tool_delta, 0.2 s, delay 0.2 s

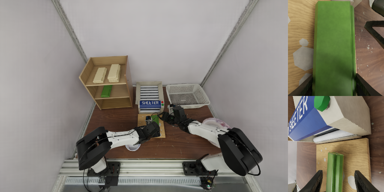R 132 714 374, -57 64 51, 73 68 -5, 52. L 71 750 275, 42 79 45, 89 -45 -5, 70. Camera 795, -1 77 64, 100 1 0

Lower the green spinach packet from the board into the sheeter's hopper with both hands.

R499499502500500500499 L502505496498501498493
